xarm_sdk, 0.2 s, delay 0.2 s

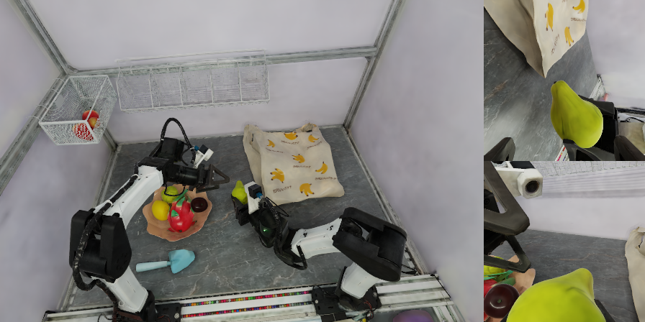R 305 -8 172, 89 45 -6, 44 -89 -12, 51. L 339 56 202, 1 -87 -49, -30 -47 83, 78. Camera -121 3 873, 63 -3 -78, -9 -100 -3
right.set_servo_cartesian([305.0, -7.9, 171.9, -115.2, -82.1, -38.2])
right.set_gripper_position(449)
left.set_servo_cartesian([339.4, 55.6, 201.7, 120.6, -15.8, -8.2])
left.set_gripper_position(686)

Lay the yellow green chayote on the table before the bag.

right.set_servo_cartesian([284.1, -118.7, 159.6, -151.7, -74.4, -10.3])
right.set_gripper_position(397)
left.set_servo_cartesian([333.5, 99.1, 174.2, 139.9, -17.5, -32.9])
